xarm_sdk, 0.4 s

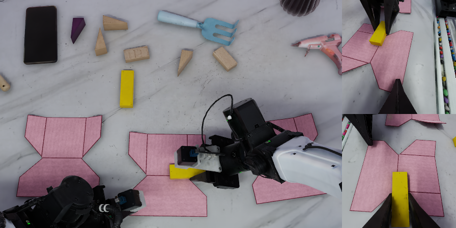R 213 -71 16, -1 65 -76, 100 5 2, 30. L 127 64 14, 19 -74 -65, -97 -25 -1, 0. Camera -3 -1 850, 38 -2 -92, -1 -100 2
right.set_servo_cartesian([212.6, -70.7, 15.5, 178.4, -40.9, 93.8])
right.set_gripper_position(266)
left.set_servo_cartesian([127.1, 64.0, 14.2, -179.0, -49.7, -76.5])
left.set_gripper_position(0)

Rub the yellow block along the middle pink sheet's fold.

right.set_servo_cartesian([200.8, -88.3, 35.8, 181.4, -39.4, 93.3])
right.set_gripper_position(0)
left.set_servo_cartesian([124.8, 68.1, 8.4, -179.8, -47.7, -75.6])
